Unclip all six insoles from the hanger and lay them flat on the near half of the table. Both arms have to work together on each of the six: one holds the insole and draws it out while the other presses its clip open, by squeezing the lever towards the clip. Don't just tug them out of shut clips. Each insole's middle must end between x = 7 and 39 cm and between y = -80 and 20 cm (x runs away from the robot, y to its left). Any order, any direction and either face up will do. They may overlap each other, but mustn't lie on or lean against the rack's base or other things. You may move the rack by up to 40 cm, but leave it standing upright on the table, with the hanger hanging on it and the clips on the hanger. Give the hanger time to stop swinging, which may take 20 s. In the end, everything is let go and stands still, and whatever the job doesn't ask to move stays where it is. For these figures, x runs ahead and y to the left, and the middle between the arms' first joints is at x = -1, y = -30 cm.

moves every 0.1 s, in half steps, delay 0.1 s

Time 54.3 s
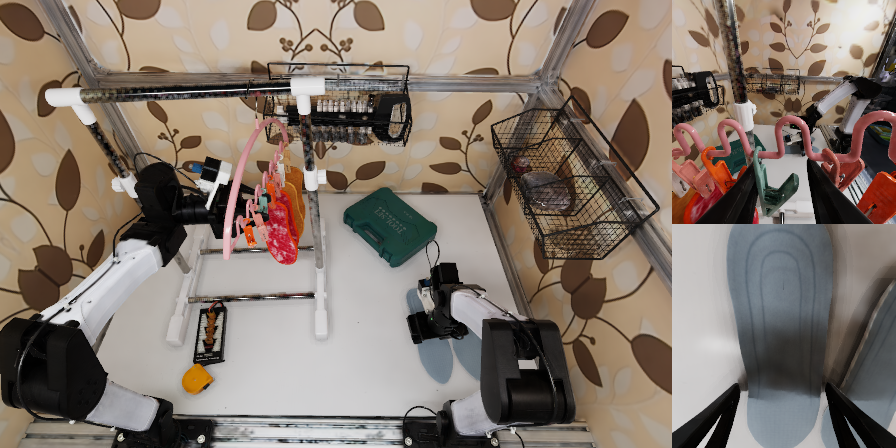C550 R559720340498599512598500518087 L466626364600501504504497400048

R485428513509502501500 L500480487508500497500
R472418511513502502500 L501482489506500498500
R468428506511504503500 L501482491506500498500
R448444509516504503500 L491480490508498497500
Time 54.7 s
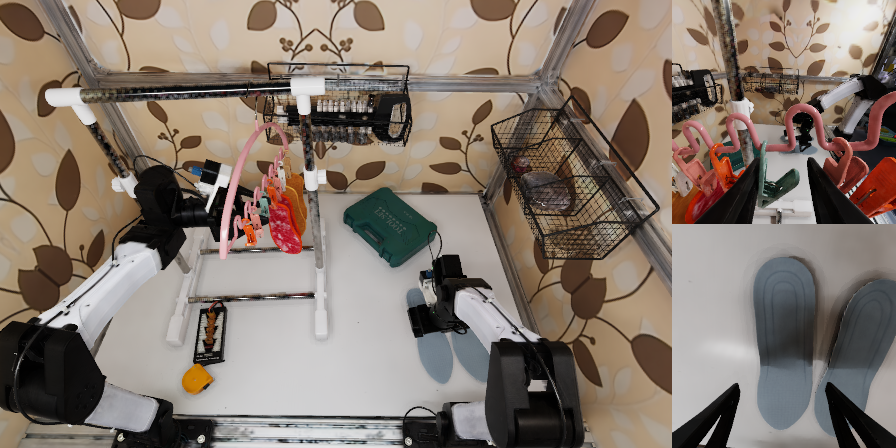C550 R557710341498598518598499518087 L466626363600501504504497400049

R435458513522508503500 L480482492508496499500
R431466514526510502500 L475486494506496500500
R431468521533514504500 L470492497504494499500
R434472524535518503500 L466498501
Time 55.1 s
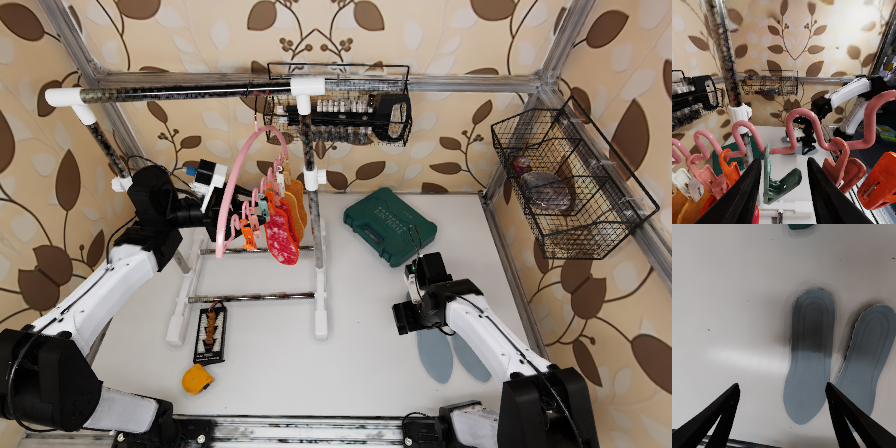C550 R546703342494596529598500521087 L465624361600500505505500400049

R440476528535518503500 L468500500500496500500
R435472534539518504500 L468496498502496499500
R435468538542520505500 L467494494
R437466538542518505500 L468496494502496499500
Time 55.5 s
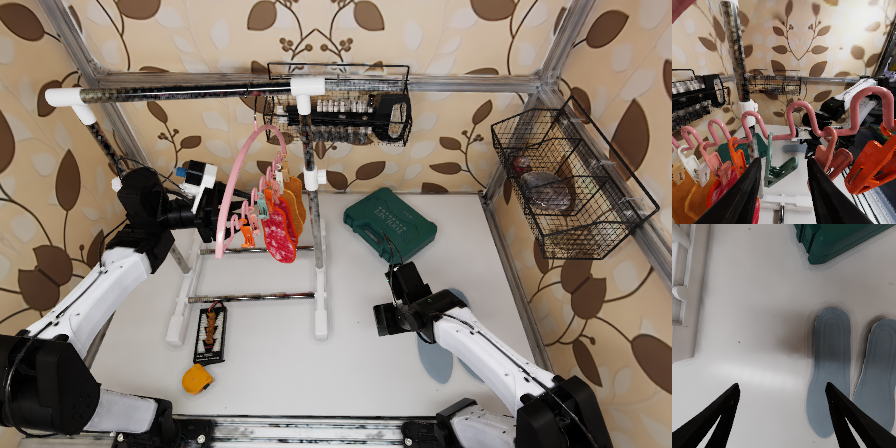C550 R534700343493590542598498519087 L460624362600500508508499400049

R435462540544520506500 L467494496
R432460541547522508500 L467496496502496499500
R437464540542520507500 L470496497
R436464542544520506500 L479496494
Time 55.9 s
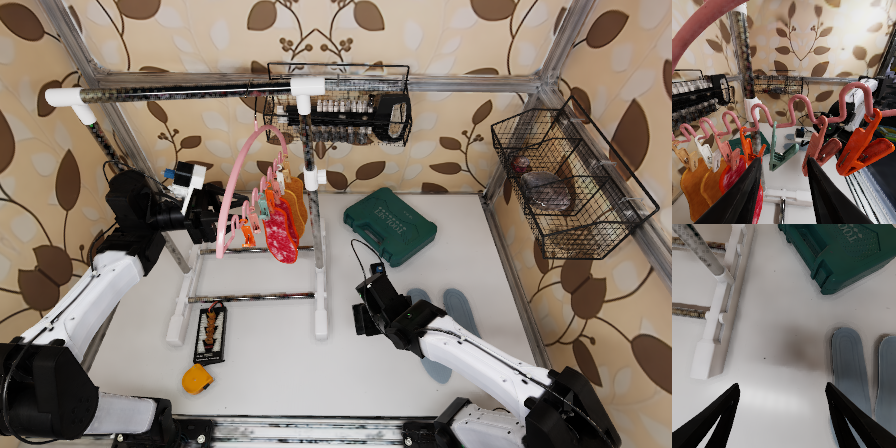C550 R522696345492581558598497518087 L456624362599500511511499401049

R433458545547522508500 L488494496
R434454543545520508500 L492494496
R428446545550520511500 L492496503498500501500
R422434551555520513500 L492496507494498500500
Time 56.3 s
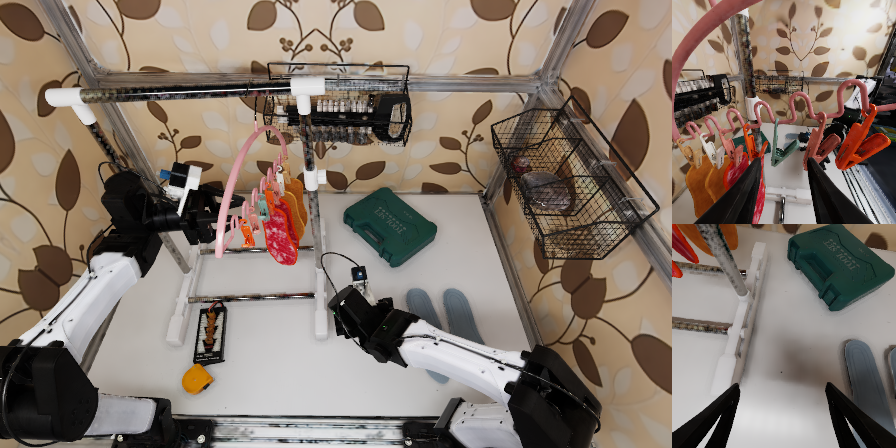C550 R512694347495572570599494514087 L455624361599500511511499401049

R426436545551518513500 L492496509491498499500
R425432546551518513500 L492494513489498499500
R425428546553518514500 L493494517487498498500
R433434539549516513500 L492494520489498499500
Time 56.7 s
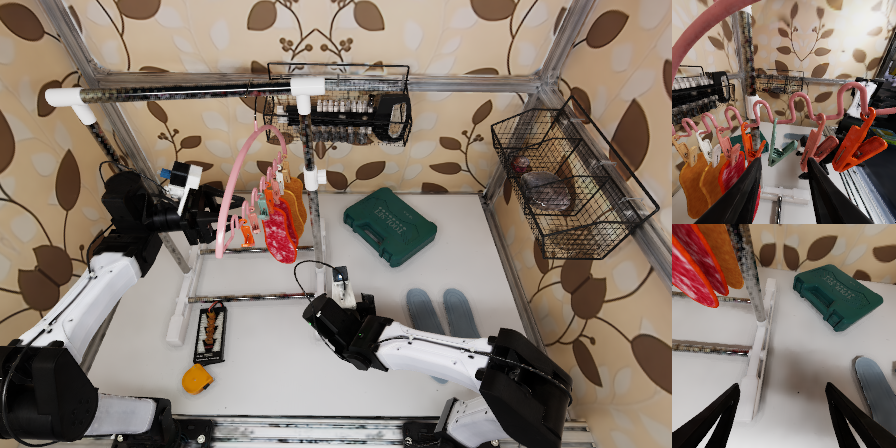C550 R501690351496557582599492510087 L455624361599500511511496401049

R430434538551516513500 L493496523487498498500
R426428537554518512500 L492496526485500499500
R433434533547516510500 L493496523487500498500
R430432531550514511500 L491494524487500498500
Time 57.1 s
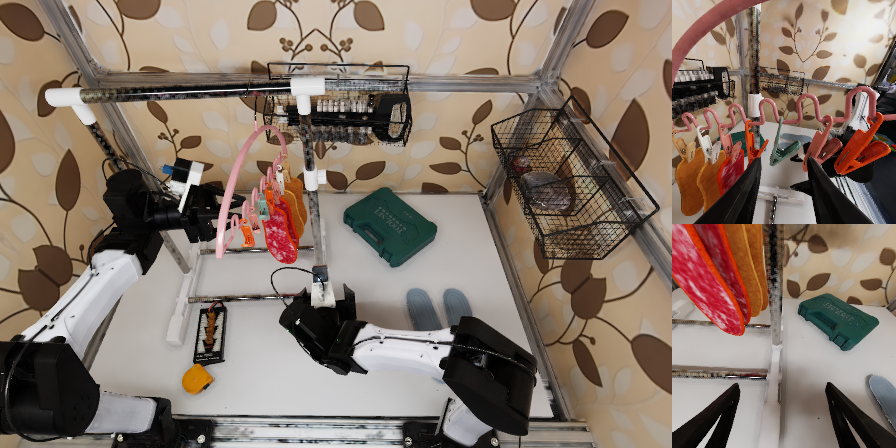C550 R491685355498540592600492506087 L455625363599500511511489401049

R430428531552516510500 L493494523487500498500
R439436526545514510500 L492492521489498499500
R432434523545514510500 L493492523489498499500
R430426523551514513500 L493492523487498498500
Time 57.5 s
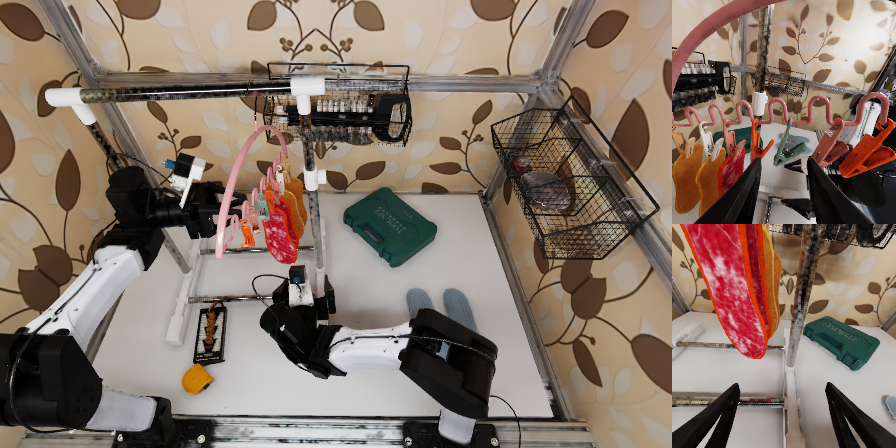C550 R481680359500522598600491502087 L455625364599500510510483402049

R437434519544514513500 L491496524487498498500
R440438517542512513500 L492500526485500499500
R447432518542512513500 L492496526489500497500
R451436518539512517500 L493494523491500499500
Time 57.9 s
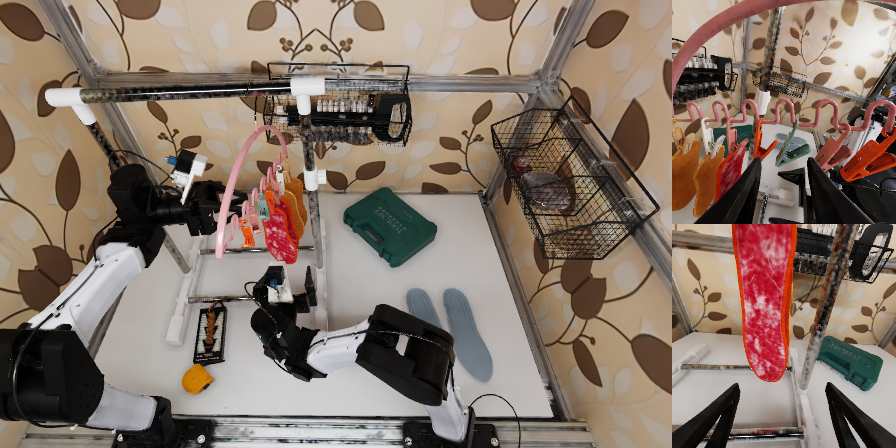C550 R470675363503502600599490497087 L455625366599500510510475404049

R470452523530510513500 L493494523491500499500
R489462525519508513500 L495492523491500499500
R499470528514506510500 L495494525491498499500
R499484528509504510500 L497496522491500499500
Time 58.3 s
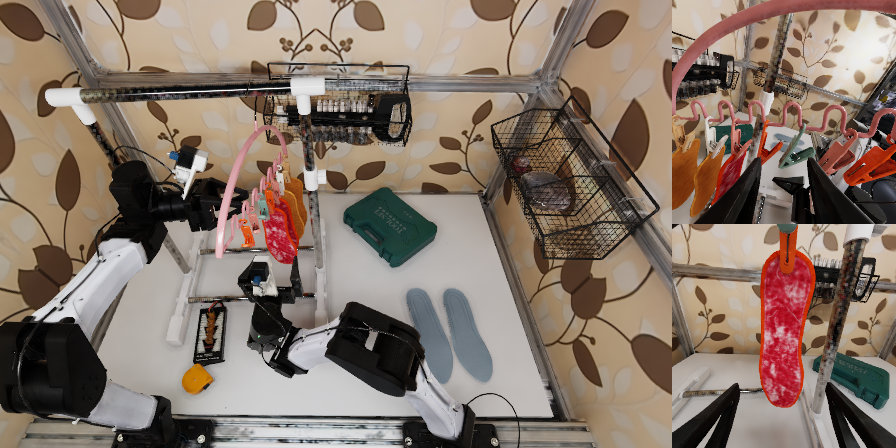C550 R465669366507490599600494493087 L455624368599500510510471405049

R496500520506500506500 L500496525
R490508509 L504494526
R488506502504498505500 L508494525
R487506500 L510494524
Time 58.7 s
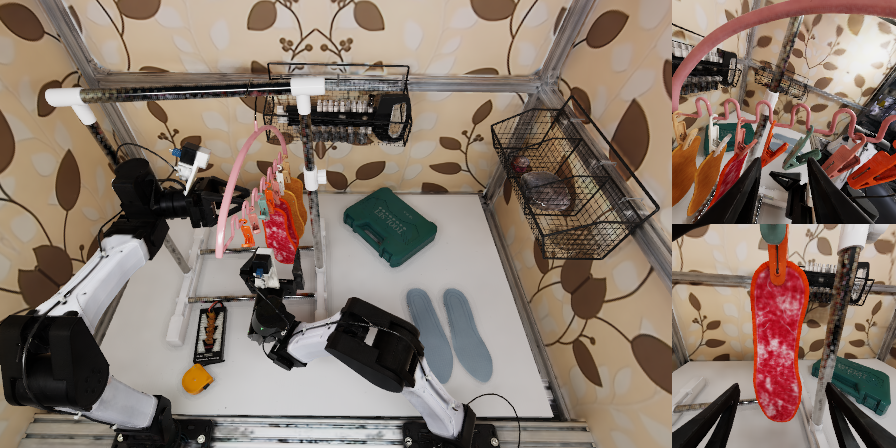C550 R466667369509488599599495491087 L455625370599500510510467406049

R487508500 L511492526
R492506501 L510492524
R496502499 L507494521
R498496501 L504496518
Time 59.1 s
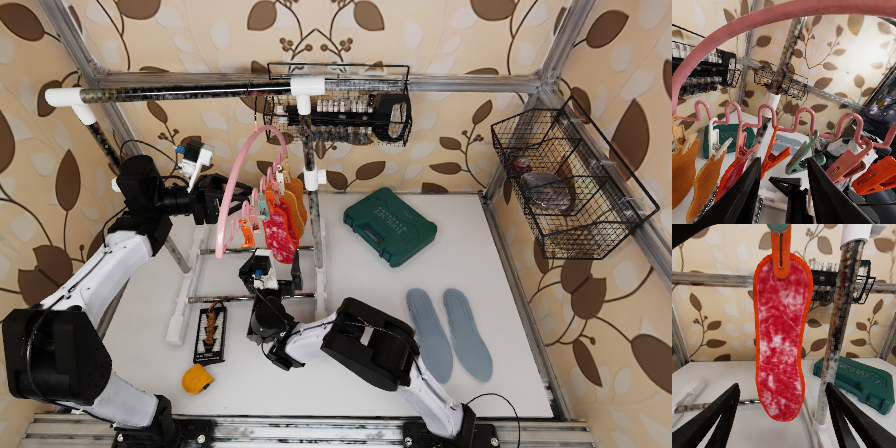C550 R465668370509487599600496491087 L456625372600500509509467406049

R498496501 L501496516
L501496516
L501496516
L500496513
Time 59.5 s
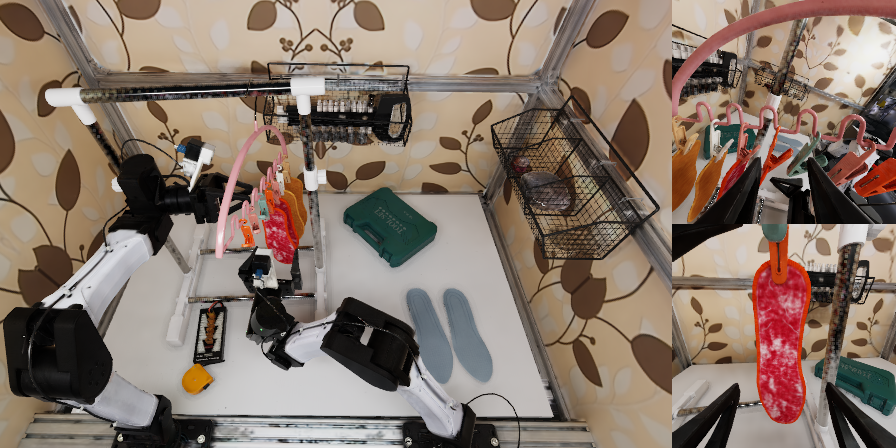C550 R465667370509486599600498491087 L457624373600500510509467406049

L500496506
L501496502
hold
hold
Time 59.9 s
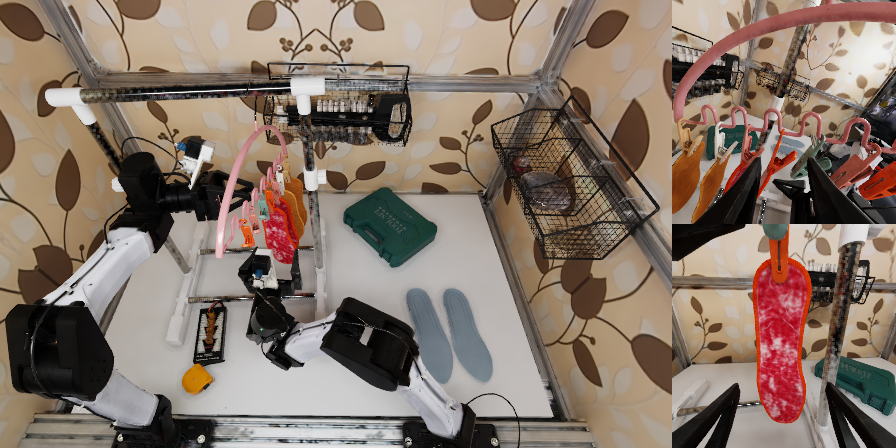C550 R465667370509486599600498491087 L457624374599500511510468406049

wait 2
R498502507 L508502504498506501494
R498504513499502498500 L513502508498512501494
R495504523499504498500 L528504508498514501493
R497506530499508498500 L538508500496514499500
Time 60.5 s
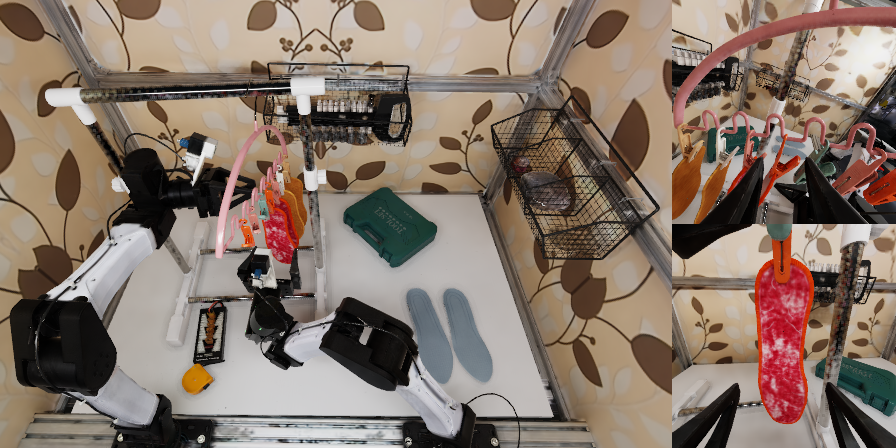C550 R464667371509486599600498491087 L458623376600500509508468405043

R499506536499508498500 L532506487500510500500
R502506537497508497500 L522500482506506500500
R503506535497506497500 L513500483520502502500
R503506535497506497500 L513502483530500501500
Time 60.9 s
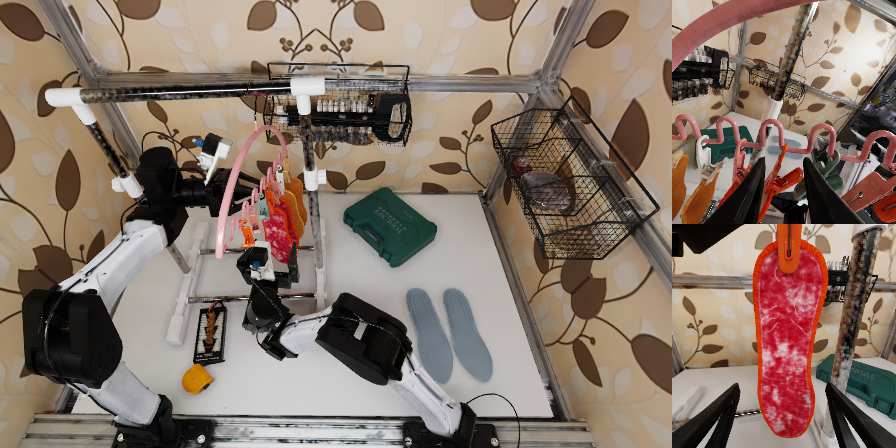C550 R463668376512486598599499487087 L463625375600500503503468405040

R502506525 L511502482526500502500
R501508521 L510506486526500502500
R502508518 L507510489526498502500
R502504520 L509512489526500502500
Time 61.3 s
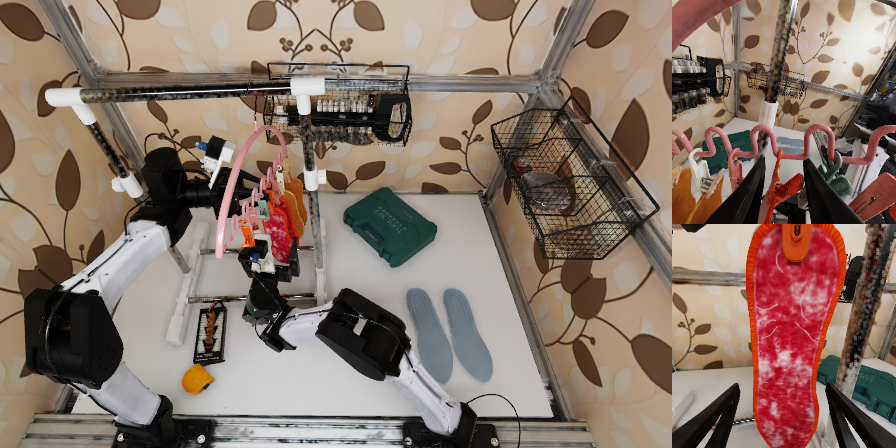C550 R464668380514486598599497485087 L466625374600500503503481402040

R504504518 L507514489521500501500
R502504518 L506516492521500501500
R502504518 L505518496523498501500
R501504516 L504516499521498501500
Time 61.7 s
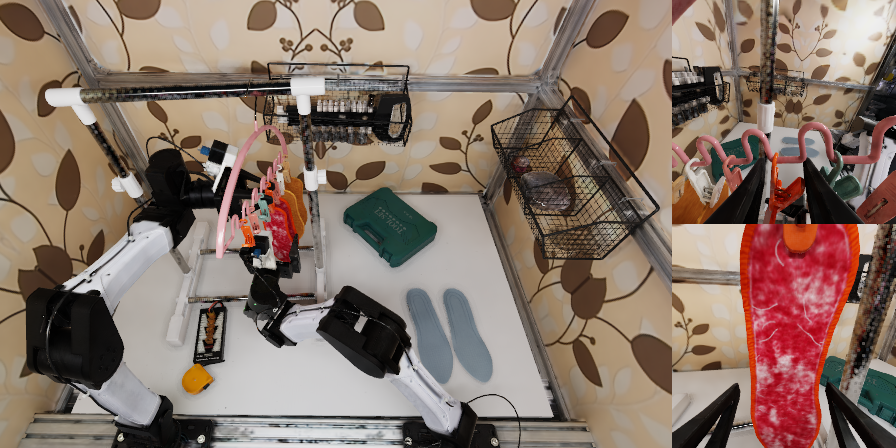C550 R464668382514486598599497485087 L467626374600500502502492400040

R502504512 L501514497515500501500
R501504508 L499514498509500501500
R499502504 L499514498
L499514496
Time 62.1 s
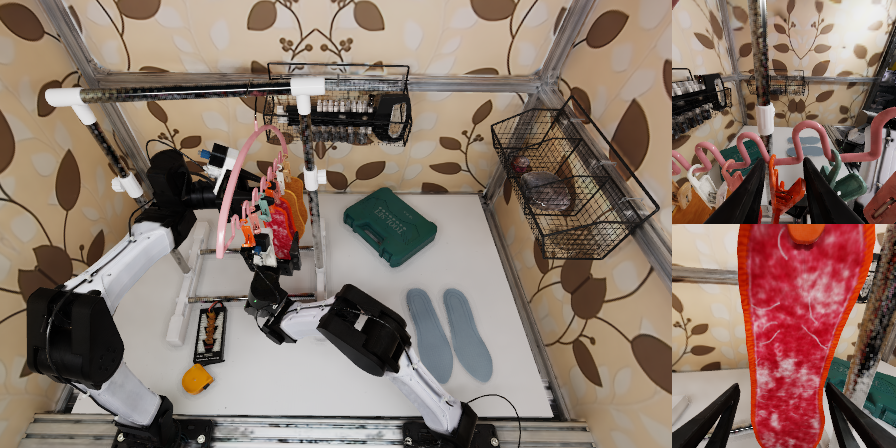C550 R464668384514487598599496485087 L468626374600500503503500400040

L499514496
L499514498
L499508498
L499504498
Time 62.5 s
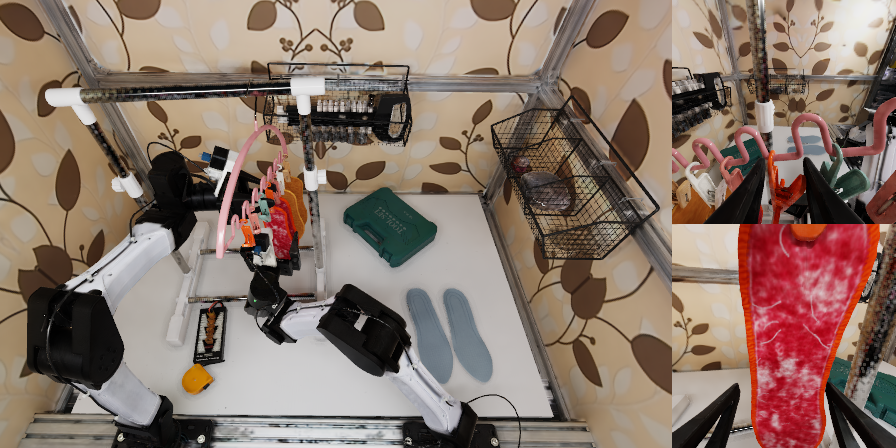C550 R464668384514487598599497485087 L468627374600500503503501400040

hold
hold
hold
hold
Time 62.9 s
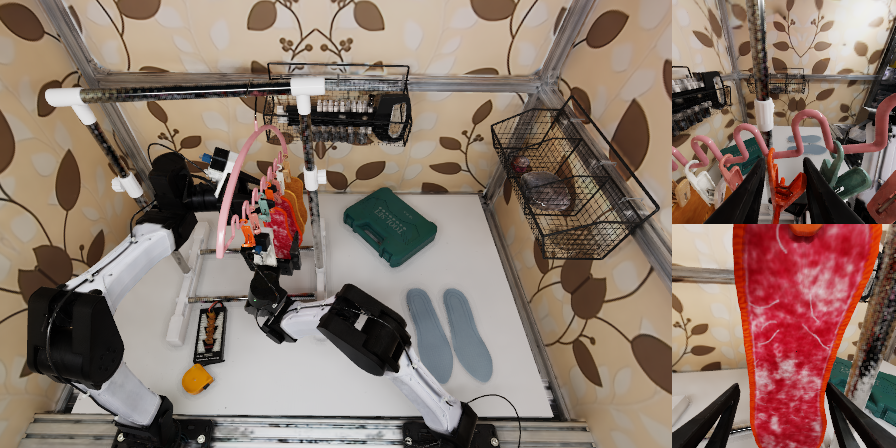C550 R464669384514487598599497485087 L468628374600500503503500400040

hold
hold
hold
hold
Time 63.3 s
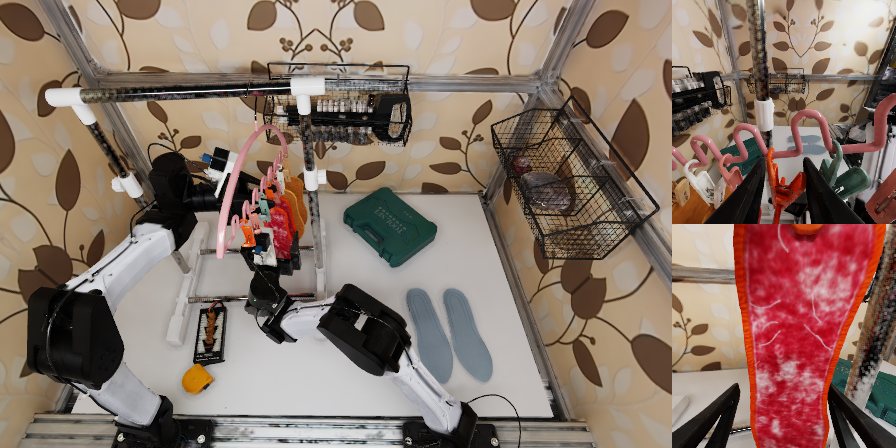C550 R464669384514487598599497485087 L468628374600500503503500400040

R500500500500500500495
R502500499500500500495
R500500500500500500494
R500500500500500500494
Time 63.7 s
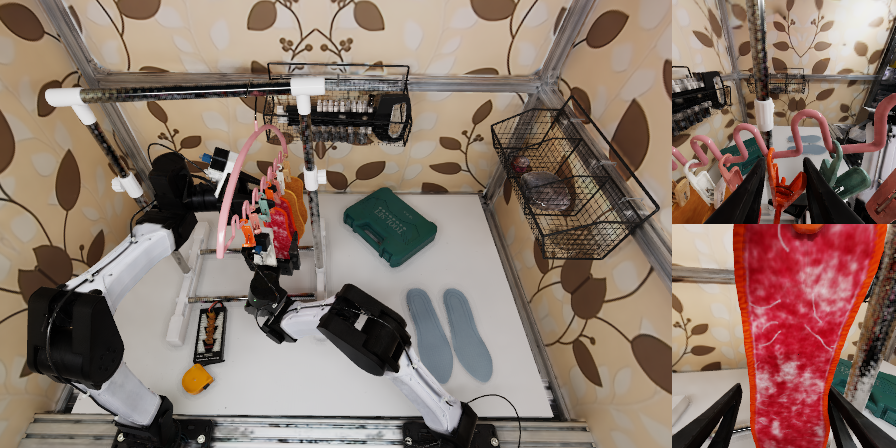C550 R464669384514487598599497485082 L468628374600500503503500400040

R500500500500500500494
R500500500500500500494
R500500500500500500494
R500500500500500500494
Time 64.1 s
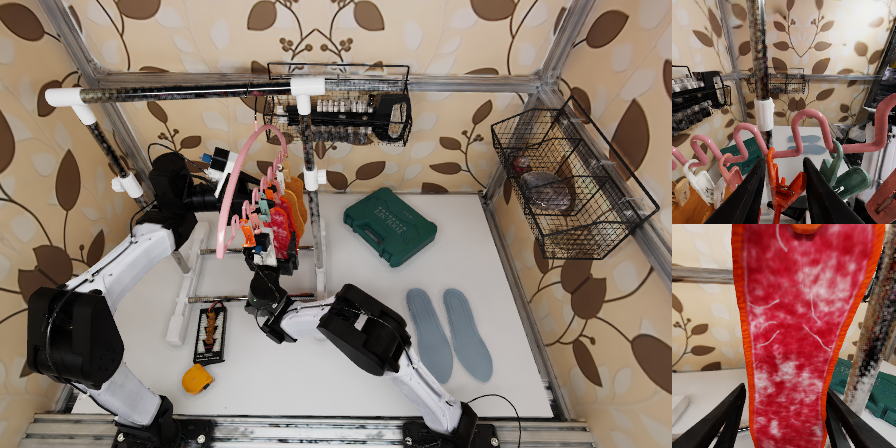C550 R464669384514487598599497485074 L468628374600500503503500400040

R500500500500500500494
R500500500500500500494
R500500500500500500494
R500500500500500500494
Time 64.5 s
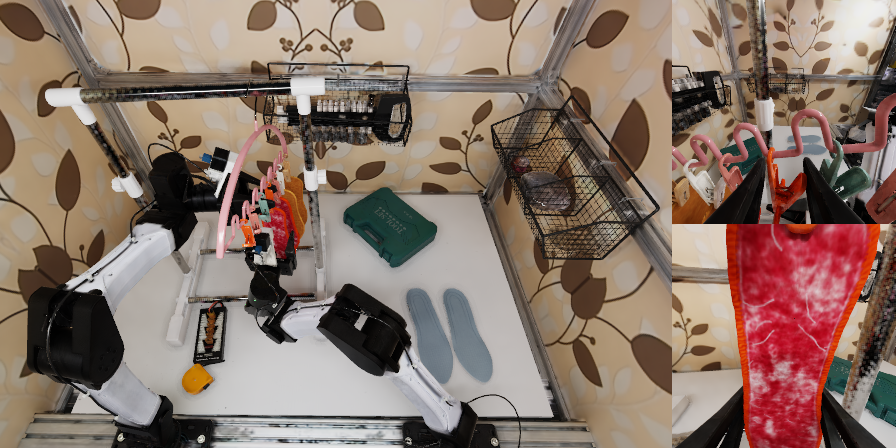C550 R464669384514487598599497485065 L468628374600500503503500400040

R500500500500500500494
R500500500500500500494
R500500500500500500495
R500502500500500500495 L499498503500500500494
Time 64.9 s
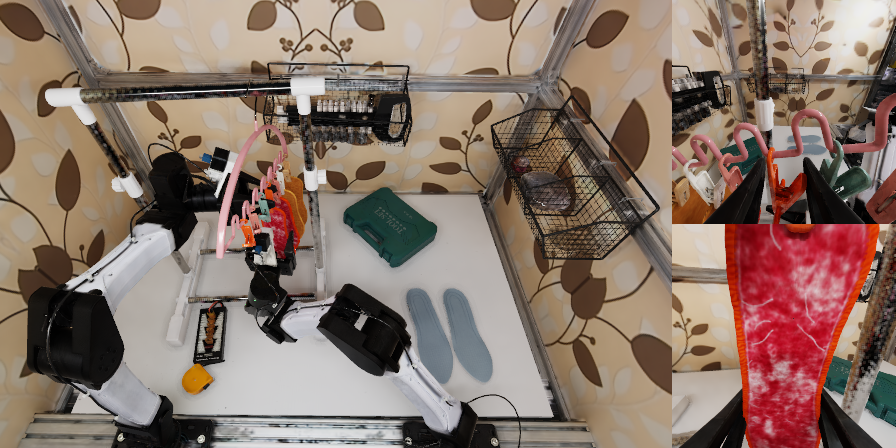C550 R464669384514487598599497485063 L468628374600500503503500400040

R502500499500500500507 L500498506500500500494
L500498506500500500488
L501498508500500500488
L501498508500500500488
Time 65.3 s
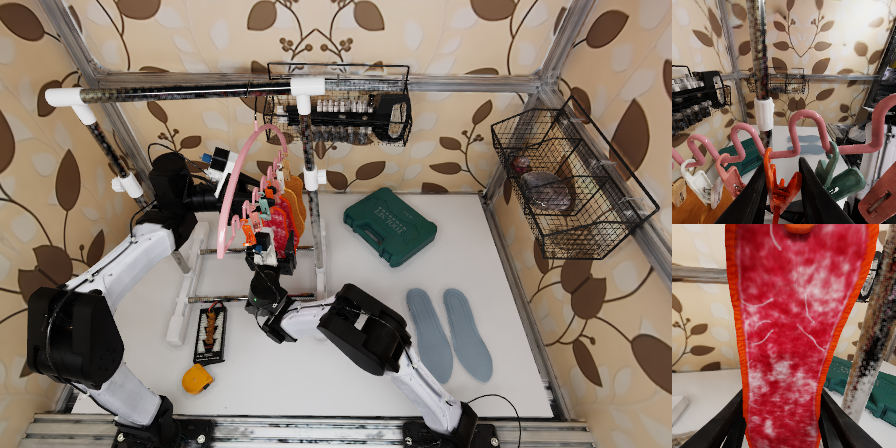C550 R464669385514487598599497485063 L468628374600500503503500400028

L501498508500500500488
L502498506500500500488
L501498504500502500490
L501500504500502500491
